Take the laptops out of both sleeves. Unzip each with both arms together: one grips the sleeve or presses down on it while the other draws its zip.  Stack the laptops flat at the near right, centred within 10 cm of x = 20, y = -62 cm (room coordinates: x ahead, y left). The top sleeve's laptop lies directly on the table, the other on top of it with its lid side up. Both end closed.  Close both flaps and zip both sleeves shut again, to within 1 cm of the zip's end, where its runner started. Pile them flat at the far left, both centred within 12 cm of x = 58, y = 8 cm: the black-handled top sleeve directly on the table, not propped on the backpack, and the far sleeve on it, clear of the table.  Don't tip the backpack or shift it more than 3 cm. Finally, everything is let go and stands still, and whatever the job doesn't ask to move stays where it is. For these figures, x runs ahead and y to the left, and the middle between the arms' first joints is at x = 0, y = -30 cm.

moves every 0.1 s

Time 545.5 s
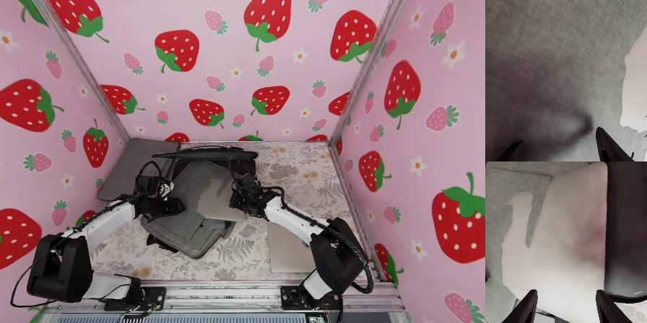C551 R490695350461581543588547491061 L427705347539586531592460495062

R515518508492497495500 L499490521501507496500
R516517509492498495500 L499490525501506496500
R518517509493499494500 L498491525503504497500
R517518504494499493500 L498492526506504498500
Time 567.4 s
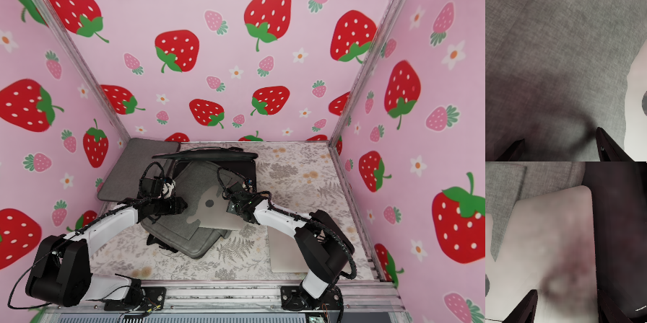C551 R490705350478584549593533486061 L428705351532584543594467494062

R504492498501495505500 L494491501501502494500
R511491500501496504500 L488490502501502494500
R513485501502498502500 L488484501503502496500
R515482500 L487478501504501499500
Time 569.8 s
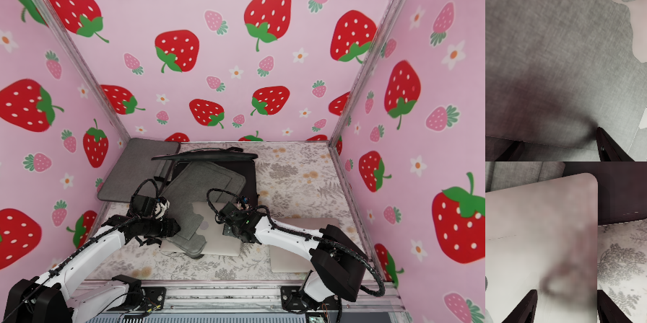C551 R487705325476590536595530490061 L425706324532590528595468496062

R476485483504501508500 L505486479507502493500
R479486492505502509500 L508486490507503493500
R479486496505503509500 L509487493508503493500
R480486499506503509500 L509485499509502493500
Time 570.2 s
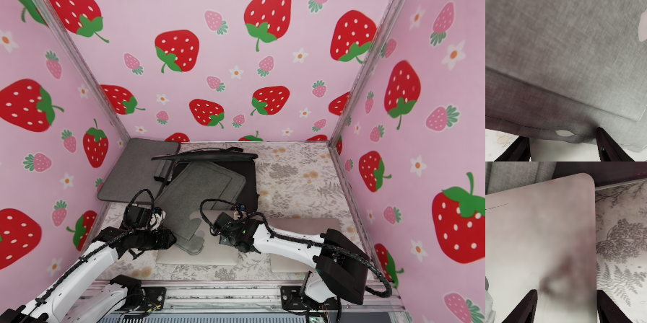C551 R484705318476590536595529491061 L423707314532591526595468497062

R480487497505503509500 L509484500511502492500
R481488499505503509500 L510483503510502492500
R482487503505503509500 L511483507511503493500
R483487506506503508500 L511482511511503493500
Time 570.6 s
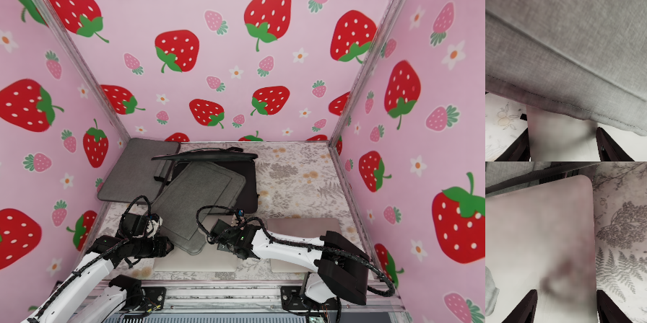C551 R483705313475591534595529491061 L422708308531592525595468499062

R482486507507503508500 L511482512512503493500
R482486508507503509500 L511482513512503492500
R482486509507503509500 L511482513512503492500
R482486509507503509500 L511482513512504493500
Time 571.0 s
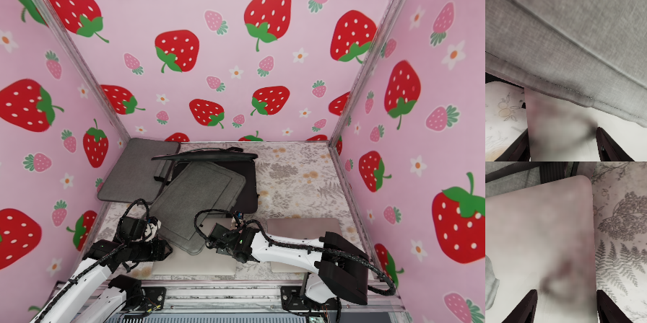C551 R483705311476591534595529491061 L421708305531592525595468499062

R483486510507503509500 L511482514512504493500
R483486512507503509500 L512482517512504492500
R484485514507503509500 L513482520512503492500
R484485516507503509500 L513482522513503492500
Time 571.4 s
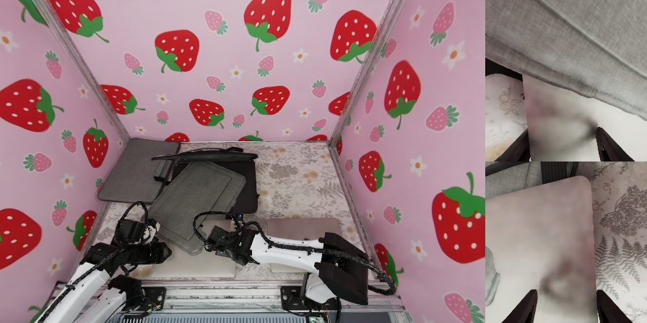C551 R482705309475591534595529491061 L420708303531592525595468499062

R485485516507503508500 L514481523513503492500
R485485516507503508500 L514481523513503492500
R485485516507503508500 L513481523513503492500
R485485516507503508500 L513481523513503492500
R485485516507503508500 L514481523513503492500
R485485516507503508500 L514481523513503492500
R485485516507503508500 L514481523513503492500
R485485516507503508500 L513481523513503492500
R485485516507503508500 L513481523513503492500
R485485516507503508500 L514481523513503492500
R500500500500500500500 L500500500500500500500
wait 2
R500500503 L501498504
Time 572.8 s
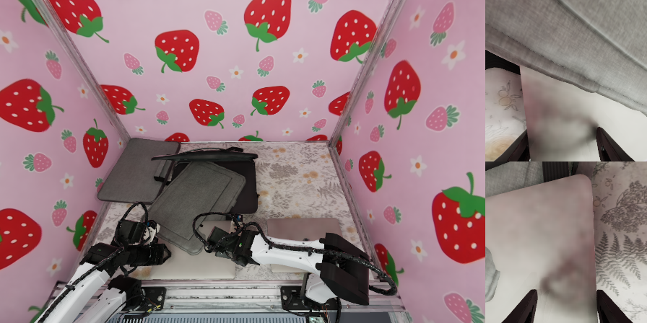C551 R482705308475591533595530491061 L420708302531592523595468499062

R500500505 L501498506503500499500
R500500505 L501498507503500499500
R500500505 L501497507503500499500
R507499505 L501497507503500499500
R513499505 L501497507503500499500
R521483507 L501497507503500499500
R527469509 L501497507503500500500
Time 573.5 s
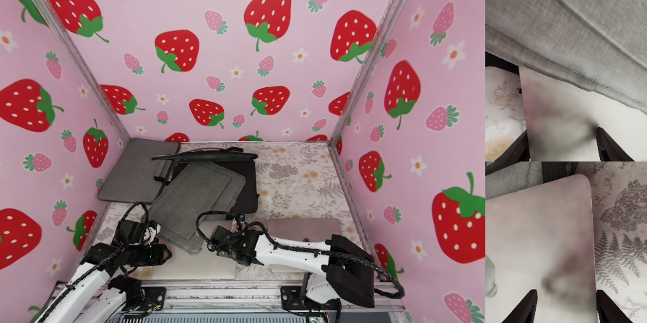C551 R483703308470590532594534491061 L421708301533592522594466499062

R524473508502500496500 L499498507504500501500
R521484505502500494500 L497498507504499502500
R526505501500500487500 L493500504502498504500
R531518500498501483500 L492501502501498505500
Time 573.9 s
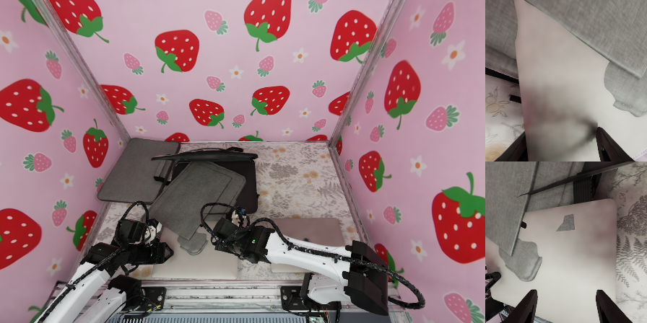C551 R480692310460585534589545493061 L423707303536590524593463497062

R532519500498501482500 L492502501501498505500
R532518500499502482500 L493501501501499505500
R531518500499502483500 L493501500500499504500
R527515499499502485500 L495501499500499503500
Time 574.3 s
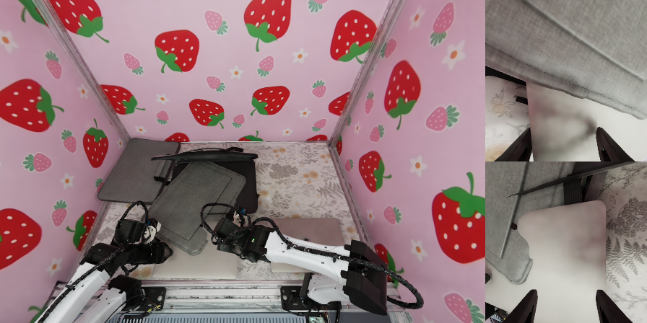C551 R483694310465587534592539493061 L422707304534591525594466497062

R523512498498501488500 L496501499
R517509496498501491500 L498501498
R512506496498500494500 L499501498
R508504497499500496500 L499501498
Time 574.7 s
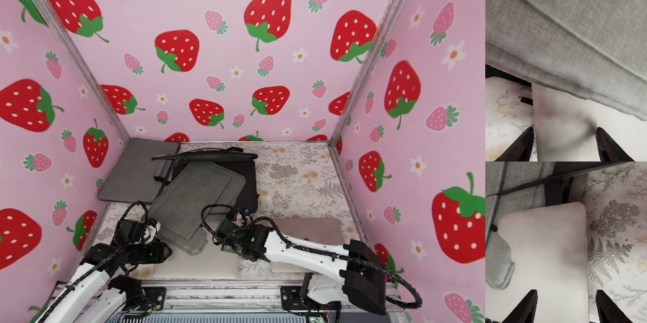C551 R487696310473590534594532492061 L421707304532591526594467497062

R504502498 L499501498
R501501498 L500500498
R500501499
hold
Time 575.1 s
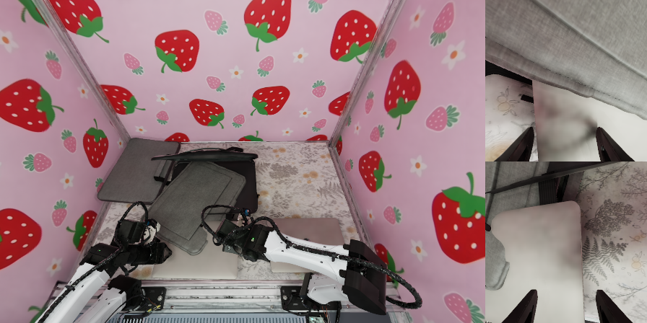C551 R488697310474591534595530491061 L421708303532591525595467497062

hold
hold
hold
R509490506500495499460
R520479512500491497460
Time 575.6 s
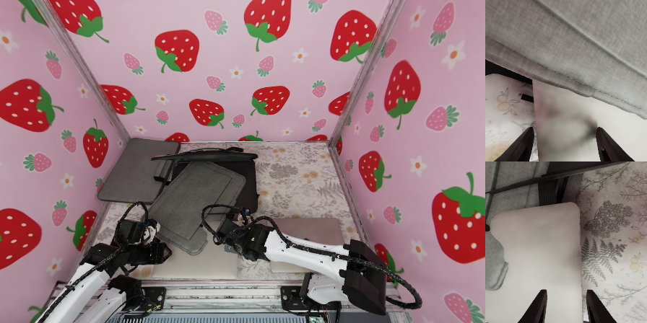C551 R490697311476591534596528493031 L421708303532591525595467498062

R529475519499485496460
R531473520499480497478
R525480514499479497493
R525486511498477496500
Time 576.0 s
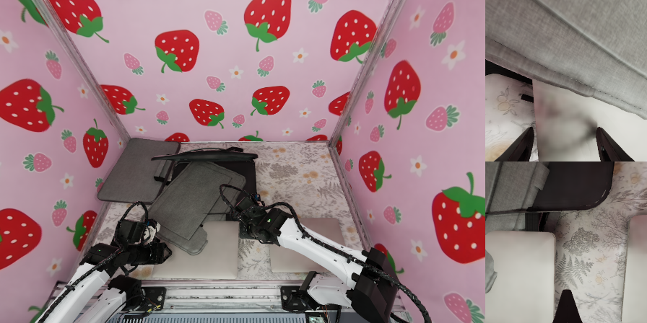C551 R501691320477592531597524502000 L421708303532591525595467498062

R525487512498475496500
R525486514499476497500
R527487513499476497500
R529489510499474497500
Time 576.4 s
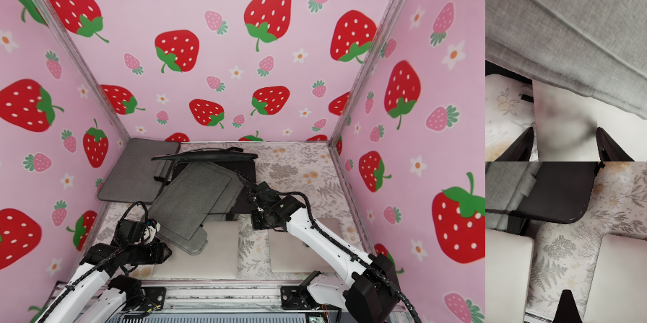C551 R512688327478594527597517518000 L421707303532591525594467497062

R526491507499476497500
R528493502498481498500
R530495498497485499500
R527495496497489501500
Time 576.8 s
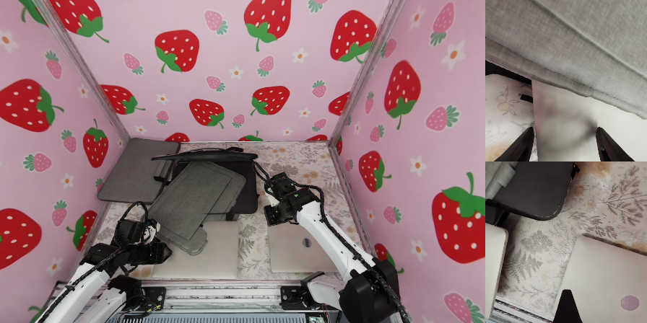C551 R525688330480596522595513529000 L421707303532591525594467497062

R530494496497497502500
R530493494497503504500
R532493494497508504500
R534494493497510504500
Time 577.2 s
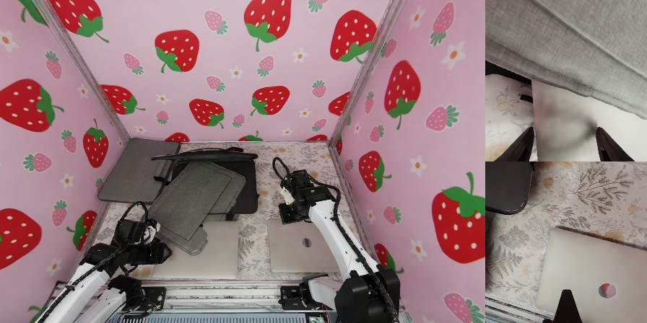C551 R538688330483596520597513521000 L421707303532591525594467497062

R534496493496510504500
R534498493496510505500
R534498494496510505500
R534498495497510505500
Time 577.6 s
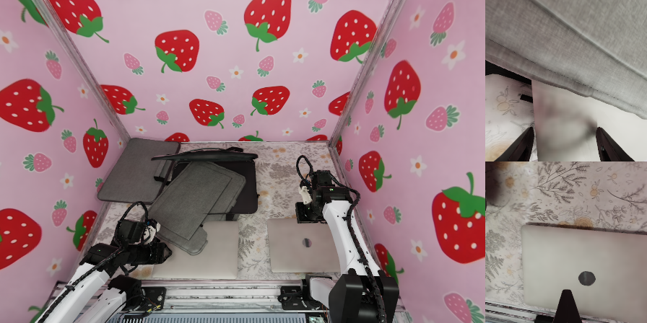C551 R553688329486597519599513505000 L421707303532591525594467497062

R533499496497510505500
R533498498497510505500
R533498500497511505500
R532497501498511505500
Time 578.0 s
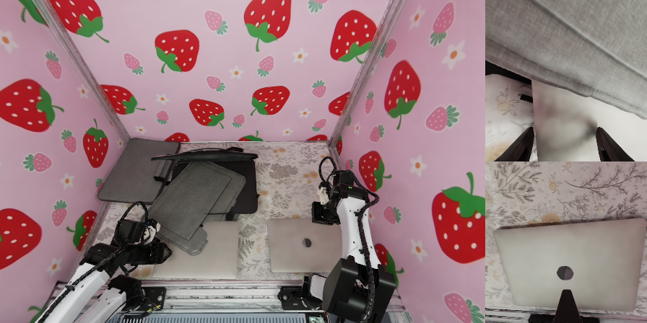C551 R565689328488598517599514490000 L421707303532591525594467497062

R533499499499507504500
R534500497501503504500
R532501496501500504500
R531504494502498504500
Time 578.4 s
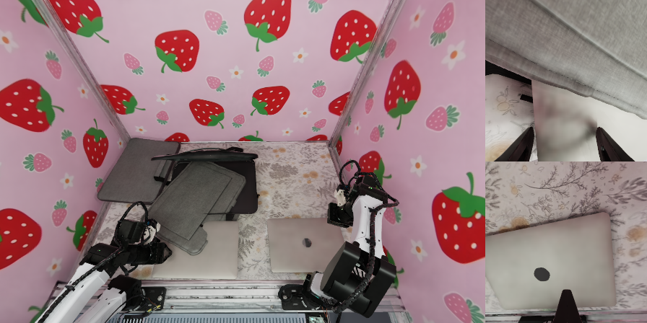C551 R581691326490598515597513479000 L421707303532591525594467497062

R530505492503496504500
R530507491503496504500
R529510490504495503500
R528513491505495503500
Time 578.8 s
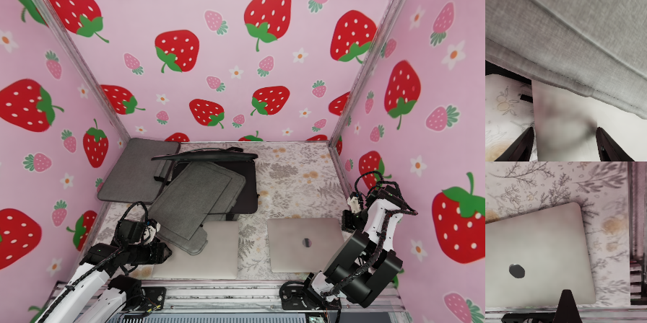C551 R593696320489598513596514477000 L421707303532591525594467497062

R526513492505495502500
R516510496505495503500
R507514499504495503500
R502515500504496503500
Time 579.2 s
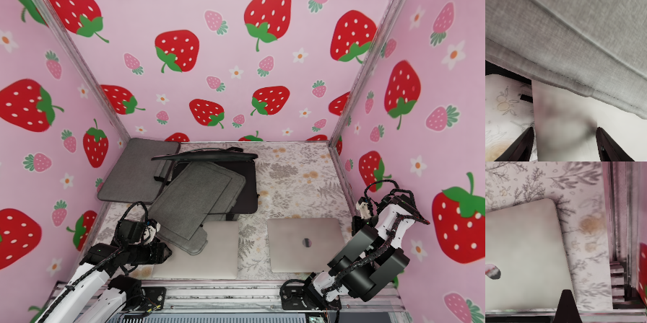C551 R600699317490598514597513480000 L421707303532591525594467497062

R500518500504497504500
R499517499504499505500
R499514501504499504500
R498512502504499504500
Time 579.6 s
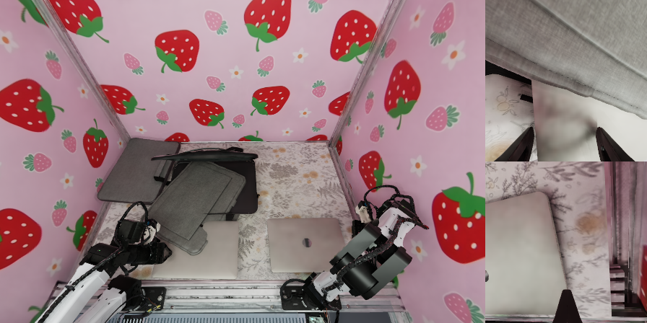C551 R601704316489598514597513482000 L421707303532591525594467497062

R499512501503500504500
R499512501503500505500
R500513500503501505500
R501513500503501504500
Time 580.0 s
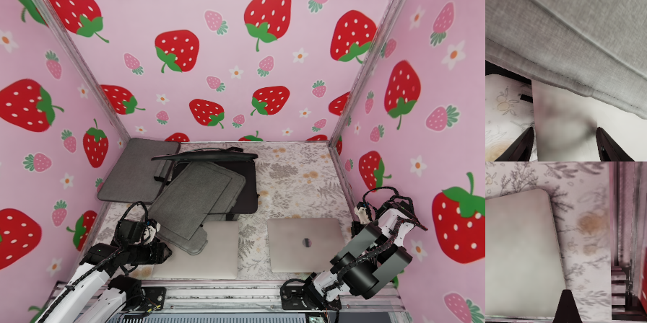C551 R601705315488598514598514484000 L421707303532591525594467497062

R502512500503502504500
R502510501503502504500
R502508502503503504500
R502508502503503504500
R502508502503503504500
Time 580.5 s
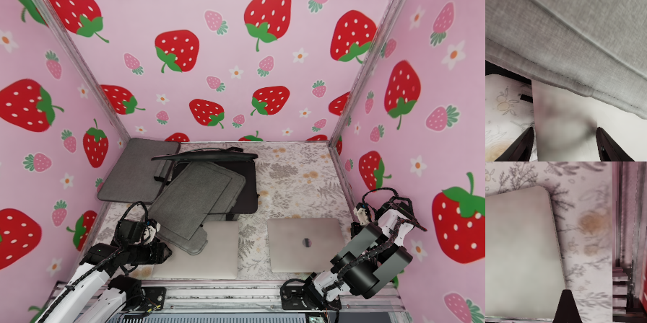C551 R601706315488598514598514485000 L421707303532591525594467497062

R502508502503503504500
R503508502503503504500
R504507501502503503500
R506505501502503501500
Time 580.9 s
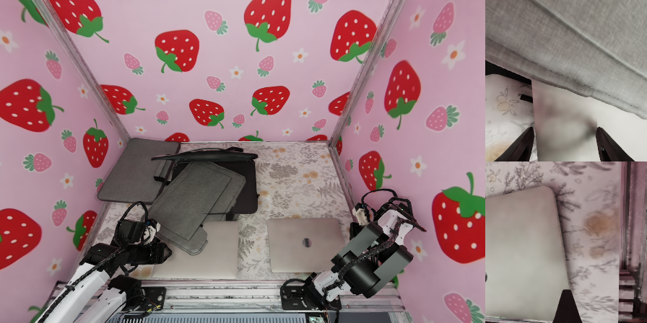C551 R599707315485598515597517485000 L421707303532591525594467497062

R500500500500500500500
R500500500500500500500
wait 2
R501500501501499493500
R503501502502498485500
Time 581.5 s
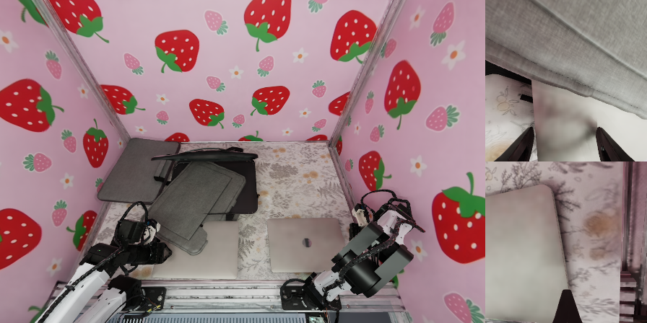C551 R600709315486598515598516485000 L421707303532591525594467497062

R505505503502496482500
R506503505502494481500
R507506507501494485500
R504510507501495490500
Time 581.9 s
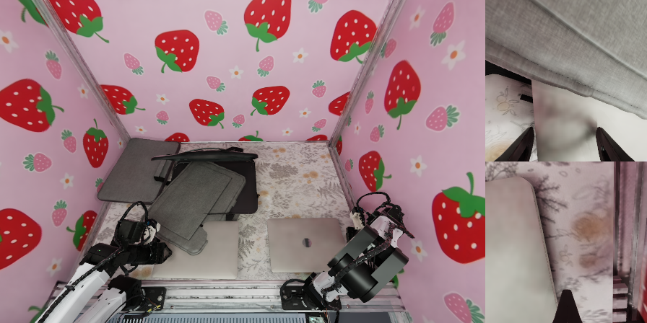C551 R602714315499599516599503486000 L421707303532591525594467497062

R500510505500496493500
R497510505500496496500
R493506504499496497500
R491502504499496497500
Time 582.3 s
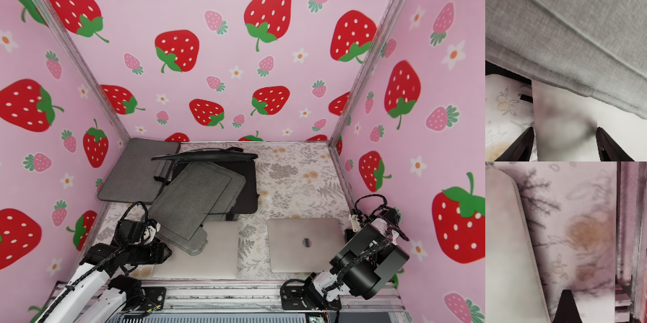C551 R603719315501599517599501487000 L421707303532591525594467497062

R484498503499497499500
R478496502499497502500
R469495502499497505500
R463495501499497508500
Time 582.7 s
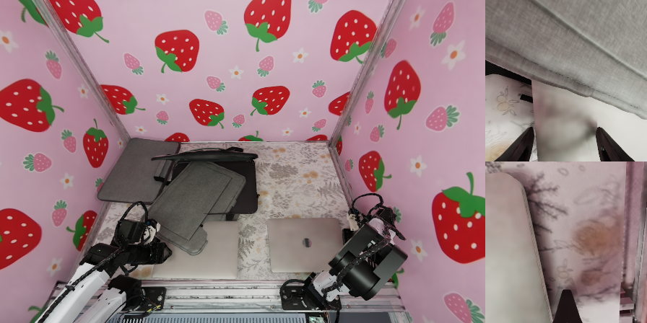C551 R601719317502598518599500488000 L421707303532591525594467497062

R462495500499498508500
R462495498499498509500
R463495496498498509500
R463495496498498510500
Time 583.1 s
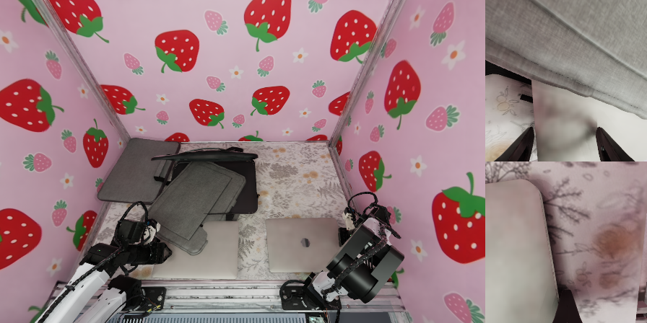C551 R597719318500598519599502488000 L421707303532591525594467497062

R463495495498498510500
R463495495498498511500
R462495494497497511500
R462495494497497511500
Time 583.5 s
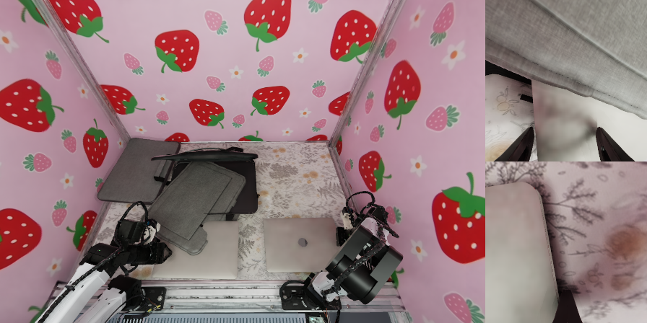C551 R595719318498598519599505488000 L421707303532591525594467497062

R464495493497497510500
R467495493497497510500
R470495492497498509500
R471495493497497508500
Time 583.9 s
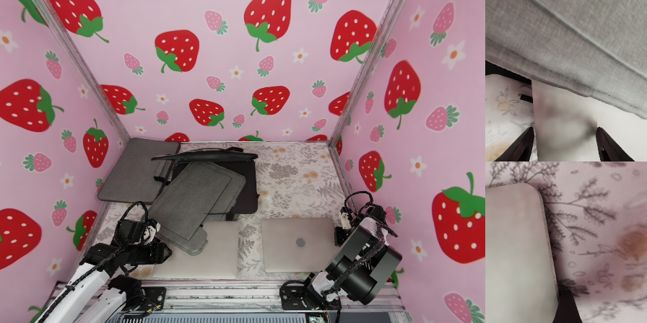C551 R593719318495598519599507488000 L421707303532591525594467497062

R473495493497497508500
R473495493497497507500
R476495492497498507500
R484496493498499505500
